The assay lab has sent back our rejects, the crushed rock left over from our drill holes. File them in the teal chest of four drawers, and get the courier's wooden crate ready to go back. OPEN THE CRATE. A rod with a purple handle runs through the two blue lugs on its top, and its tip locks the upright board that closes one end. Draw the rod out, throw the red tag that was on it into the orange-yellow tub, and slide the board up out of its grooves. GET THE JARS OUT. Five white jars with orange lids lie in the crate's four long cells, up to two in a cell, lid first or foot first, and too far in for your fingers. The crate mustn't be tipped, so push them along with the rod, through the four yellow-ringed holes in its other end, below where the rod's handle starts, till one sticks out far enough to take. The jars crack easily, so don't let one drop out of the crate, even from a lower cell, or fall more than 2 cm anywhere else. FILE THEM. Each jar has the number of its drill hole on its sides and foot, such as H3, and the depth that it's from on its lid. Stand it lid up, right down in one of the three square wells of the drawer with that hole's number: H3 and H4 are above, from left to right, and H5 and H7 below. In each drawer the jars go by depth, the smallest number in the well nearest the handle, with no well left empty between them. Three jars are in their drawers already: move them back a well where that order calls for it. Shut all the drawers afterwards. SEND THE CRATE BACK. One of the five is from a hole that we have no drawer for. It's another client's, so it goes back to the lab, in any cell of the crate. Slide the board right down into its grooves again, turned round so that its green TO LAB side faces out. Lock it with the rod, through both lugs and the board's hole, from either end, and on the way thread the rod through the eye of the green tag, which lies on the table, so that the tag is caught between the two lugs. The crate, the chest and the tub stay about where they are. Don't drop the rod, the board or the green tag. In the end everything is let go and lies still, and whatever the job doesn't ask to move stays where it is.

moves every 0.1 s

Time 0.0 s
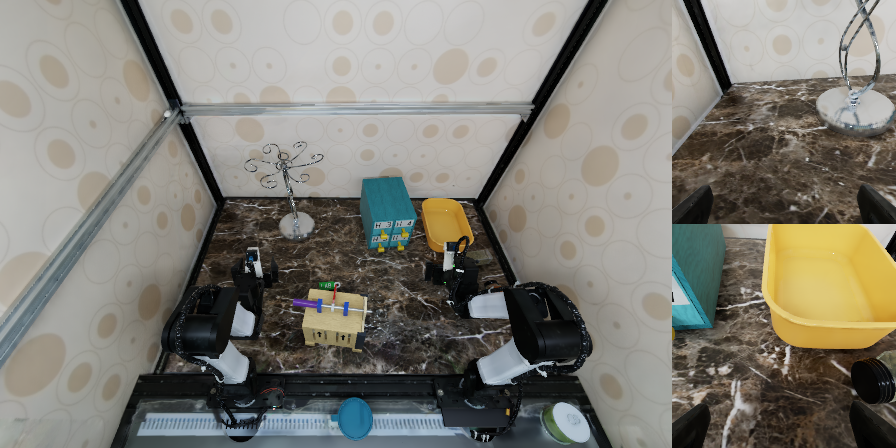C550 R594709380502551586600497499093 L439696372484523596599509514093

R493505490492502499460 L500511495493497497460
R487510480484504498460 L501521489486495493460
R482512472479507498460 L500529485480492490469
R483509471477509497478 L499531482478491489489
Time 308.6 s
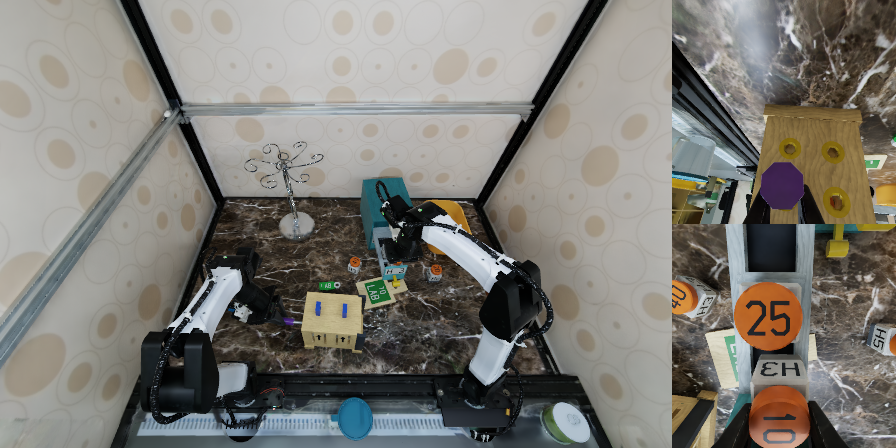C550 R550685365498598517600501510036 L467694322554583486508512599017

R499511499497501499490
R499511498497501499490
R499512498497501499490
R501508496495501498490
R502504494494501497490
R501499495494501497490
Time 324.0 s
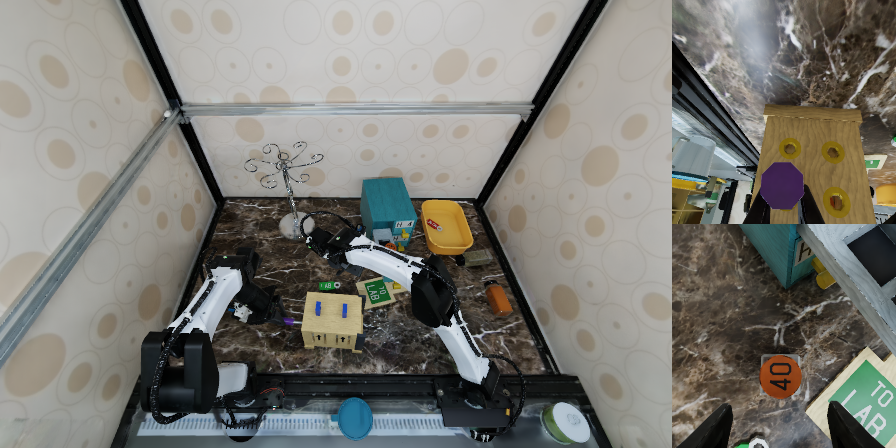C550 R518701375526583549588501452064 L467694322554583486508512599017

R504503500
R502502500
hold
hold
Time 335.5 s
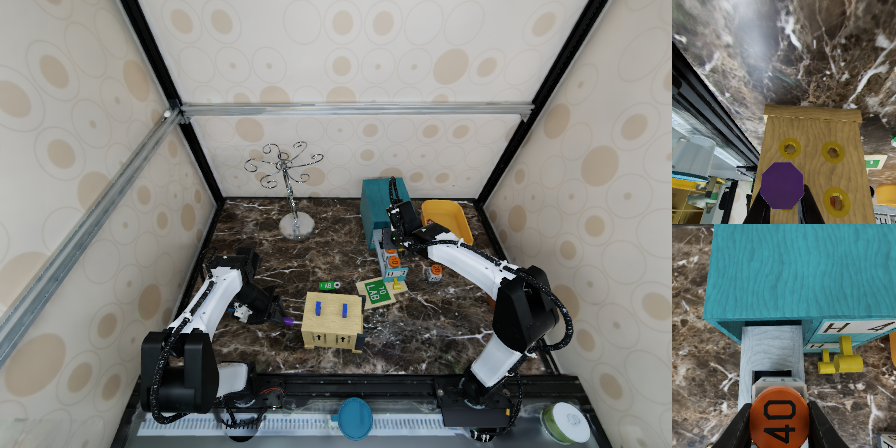C550 R548685388491577564600504509036 L467694322554583486508512599017

R500519499490499493490
R499518501491499494490
R497516502492499495490
R496515503493499496490
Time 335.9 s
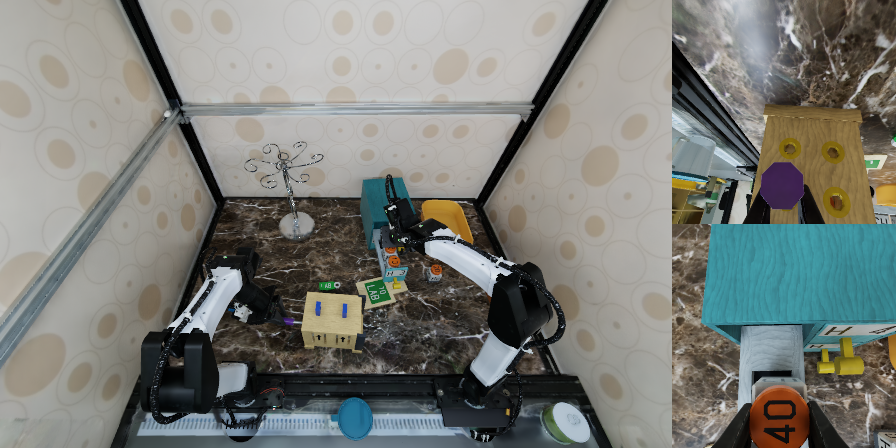C550 R547685389493578562600502508036 L467694322554583486508512599017

R495514503494499497490
R496514502494499497490
R497514500494499497490
R498514500494499497490
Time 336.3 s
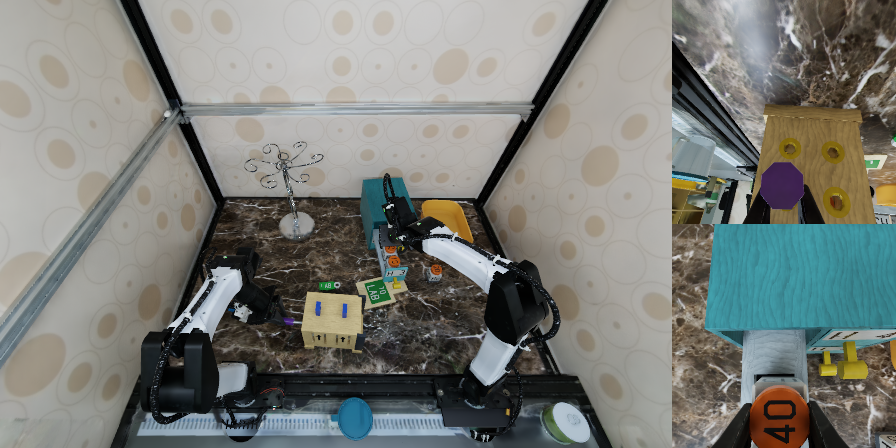C550 R547685390493579561600502509036 L467694322554583486508512599017

R499514499494499497490
R499513500495499497490
R500513500495499497490
R500512499495499498490
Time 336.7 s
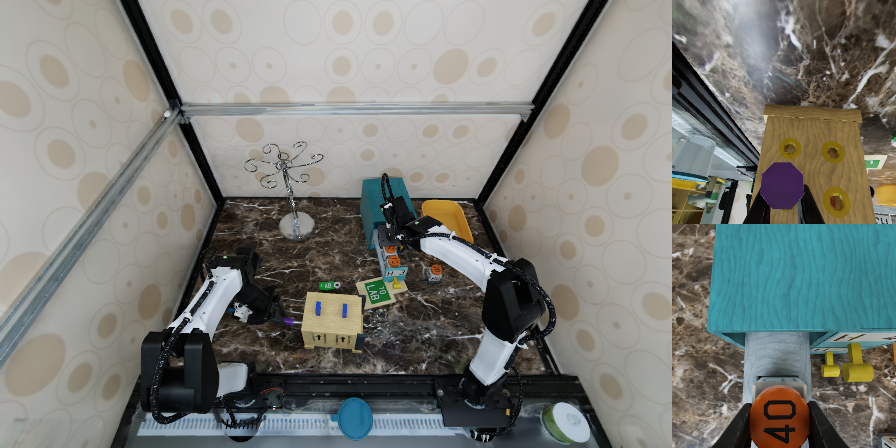C550 R546686390494580560600501509036 L467694322554583486508512599017

R502510497496499498490
R502505498
R502502498
R502502498
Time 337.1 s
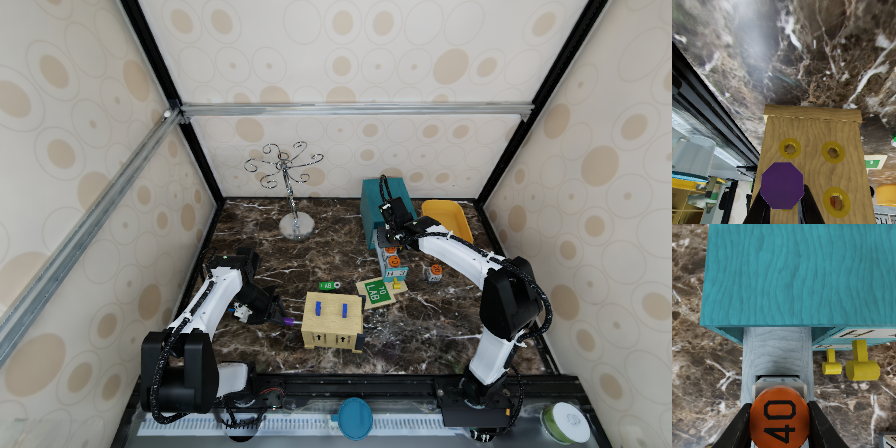C550 R546688390494581558600501510036 L467694322554583486508512599017

R502502498
R501502498
R501502498
R501502498
R501502498
R501502498
R501502498
R501502498
R501502498
R500502498
R501502498
R501502498
R501502498
R501502498
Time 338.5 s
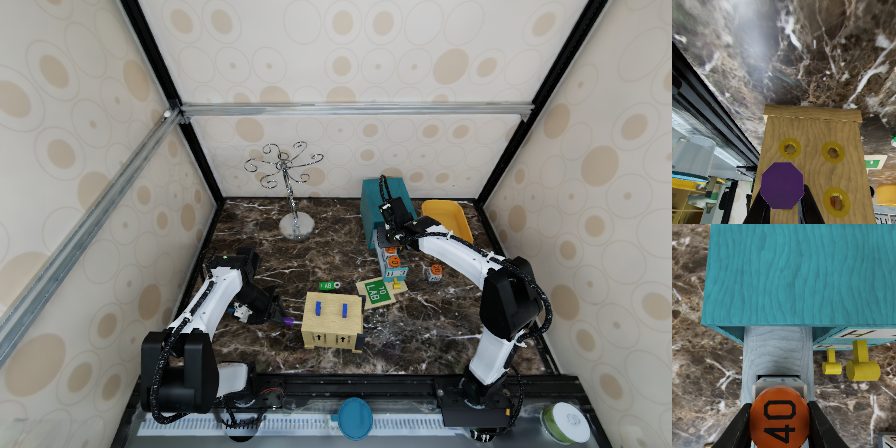C550 R546688390494581558599500510036 L467694322554583486508512599017

R501502498499501500520
R501502498499501500520
R500501499500500500514
R498497504
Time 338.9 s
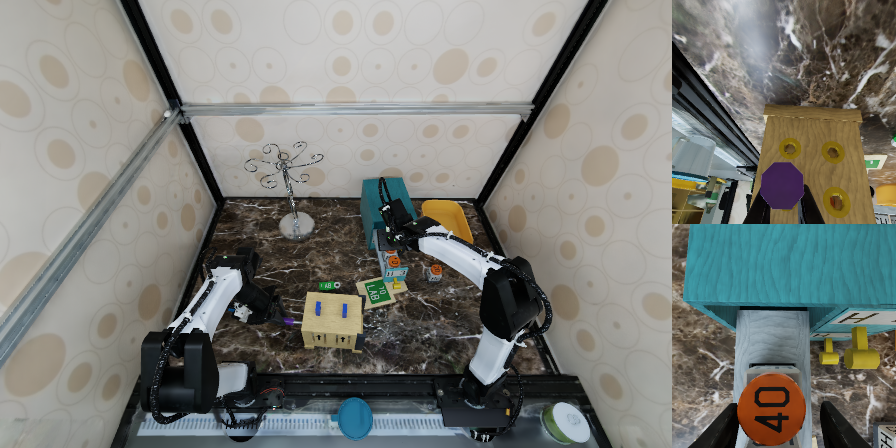C550 R547690388496584555599498510054 L467694322554583486508512599017

R496494507503501502500
R496493507504501502500
R499483500502501501500
R504474492500502500500
R504456488504504501492
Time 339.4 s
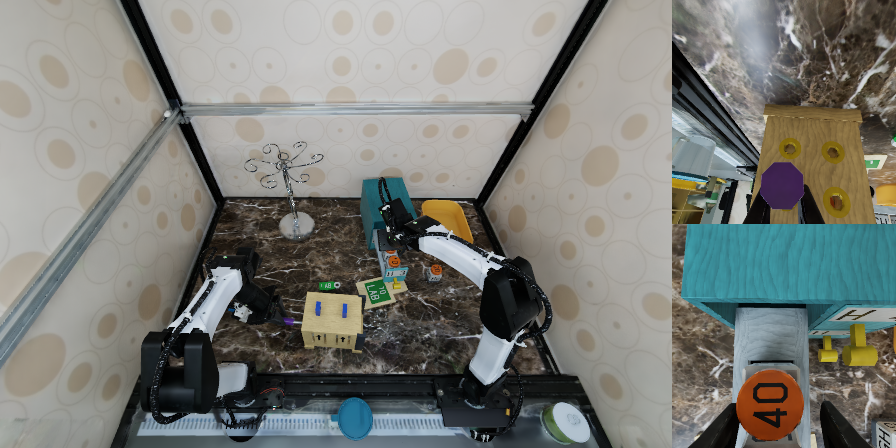C550 R547689387496584554600498510052 L467694322554583486508512599017

R501440486508505503492
R499441475514505504491
R499450466518505505500
R503469467515504504500
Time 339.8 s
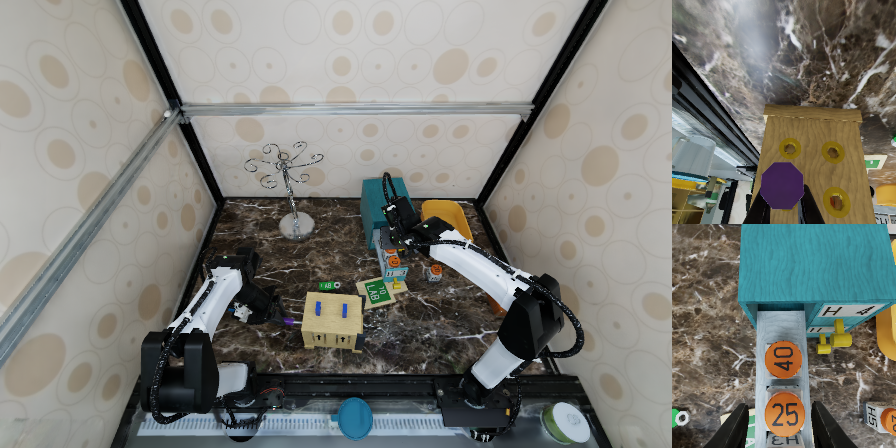C550 R546674378493578562600501509042 L467694322554583486508512599017

R506482467514505503500
R506485471514506503500
R506486466514506503500
R504483464517505505500
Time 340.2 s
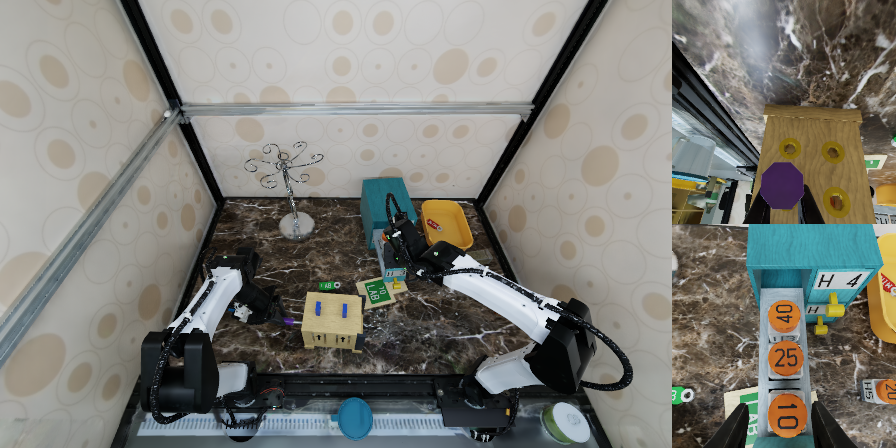C550 R546674366493572569600502508042 L467694322554583486508512599017

R504484464520505508500
R505487470519506508500
R506499479514505505500
R507506489509504502500
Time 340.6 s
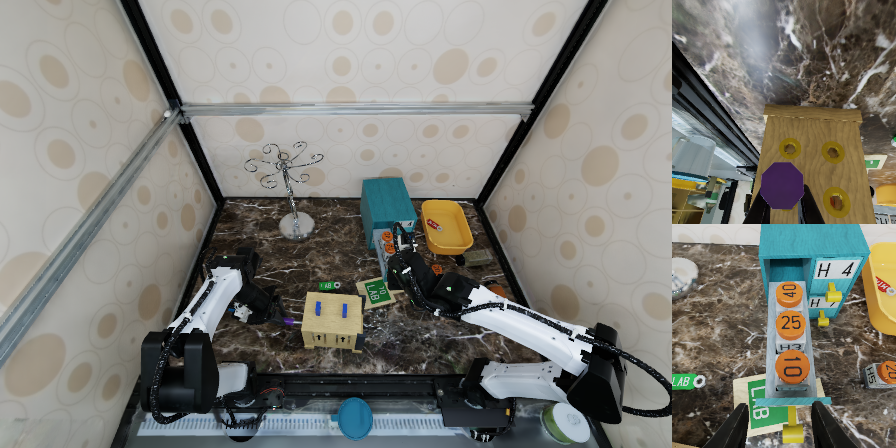C550 R547675354490562578599505509042 L467694322554583486508512599017

R508514492506503499500
R505507495505502500500
R503503496505502501500
R503500497505502501500
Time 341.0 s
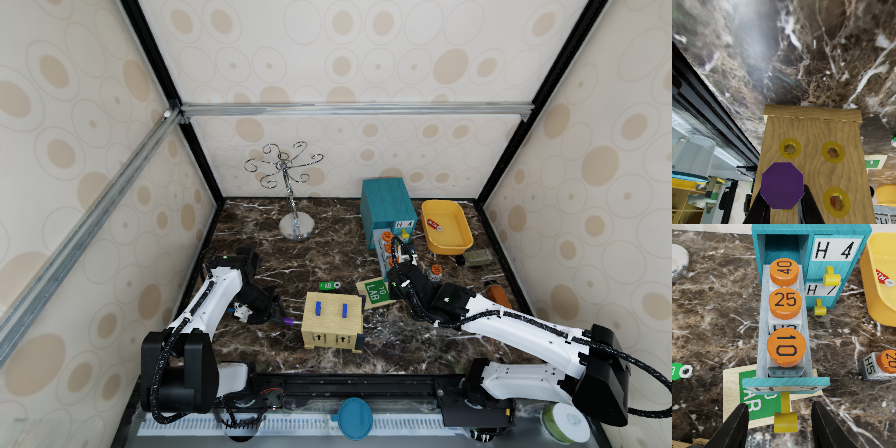C550 R548681351491562578600502510042 L467694322554583486508512599017

R503503496504501500500
R504503495504501500500
R504502496504501500500
R503500497504502501500
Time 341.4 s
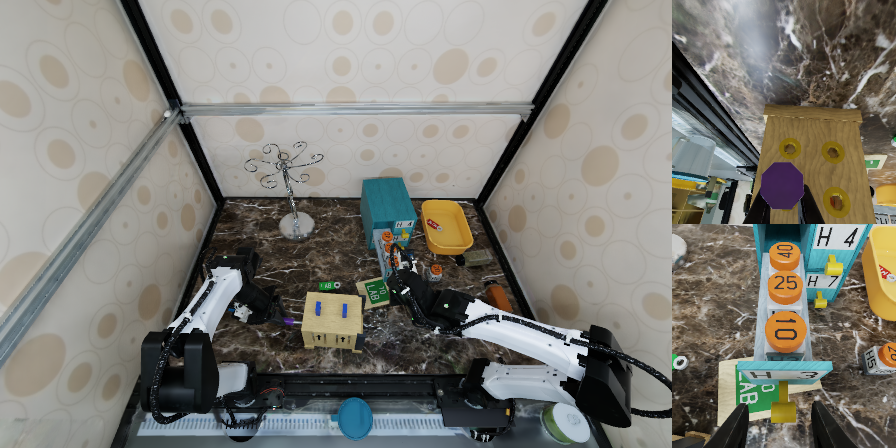C550 R549684349491562578599500511042 L467694322554583486508512599017

R503499498504502501500
R503499498504502501500
R503500498504502500500
R503497499504502501500
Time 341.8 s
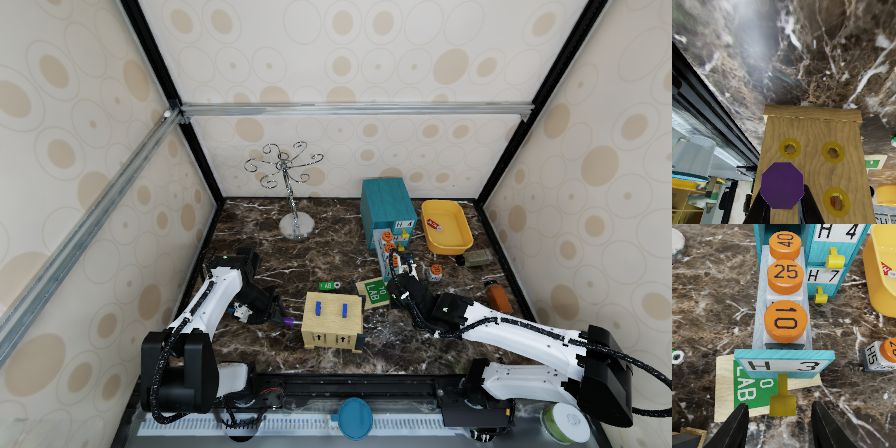C550 R549686348492562578599499512042 L467694322554583486508512599017

R502494501504502501500
R502493502504502501500
R503493502504502501500
R503493502503502501500
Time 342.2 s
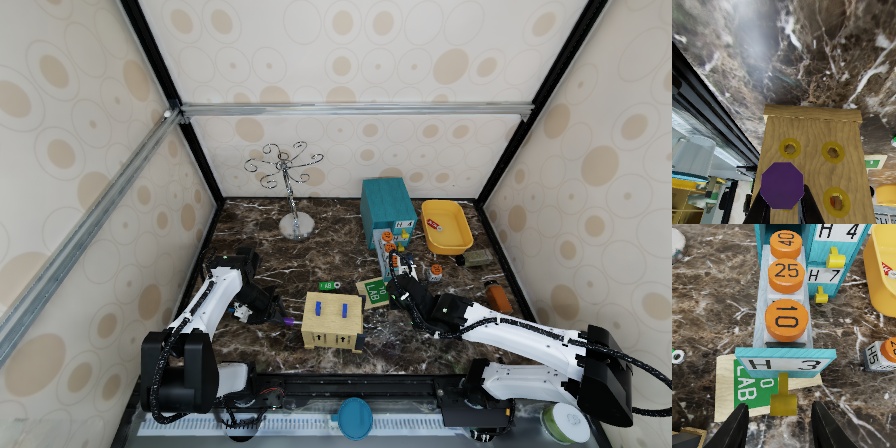C550 R549686348491562578599499511042 L467694322554583486508512599017

R503493501503502501500
R502494501503502501500
R501496501
hold
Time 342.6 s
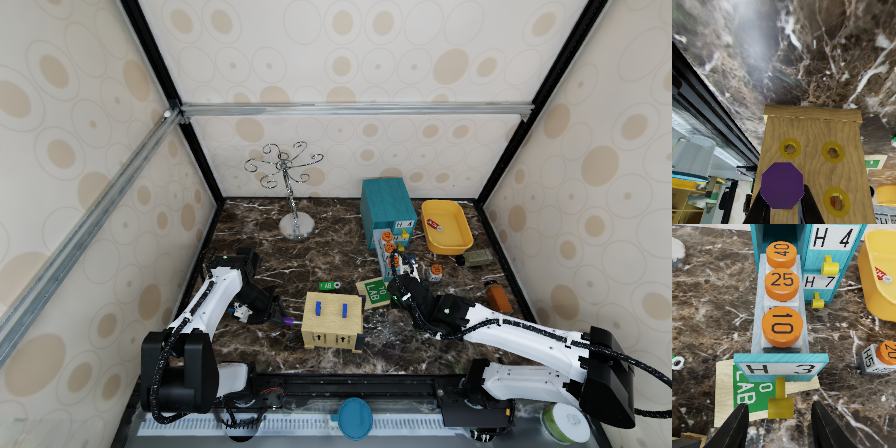C550 R550685348492560580600500510042 L467694322554583486508512599017

hold
hold
hold
R494508509500497502500
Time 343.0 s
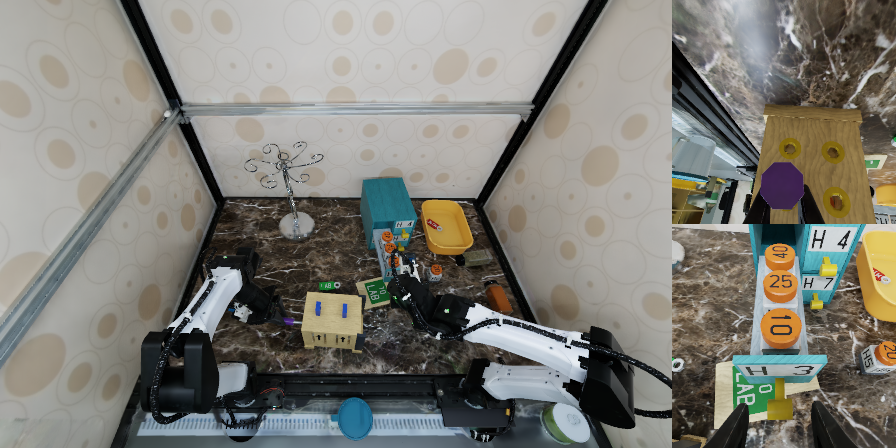C550 R550685349492559580600500509042 L467694322554583486508512599017

R488516518500495504500
R488520525499494503500
R488520528498494501500
R486508534499493502500
